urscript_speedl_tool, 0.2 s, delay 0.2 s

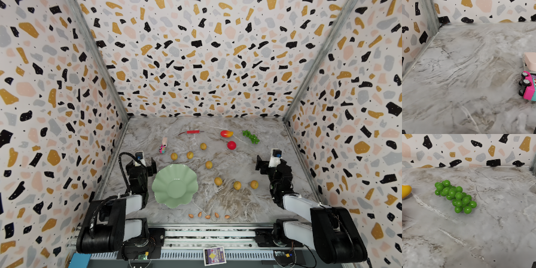R 359 747 477, 6 24 97, 100 -1 -6, 92. L -299 768 465, -24 26 93, 97 11 22, 92. Camera 876, 1 76 65, 100 -1 0

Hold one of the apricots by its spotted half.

speedl(in_tool([-0.036, -0.108, -0.072, 0.46, -0.71, 0.13]), a=5) # right
rq_move(14) # right
speedl(in_tool([0.028, 0.037, 0.045, -0.83, -0.23, 0.58]), a=5) # left
rq_move(0) # left
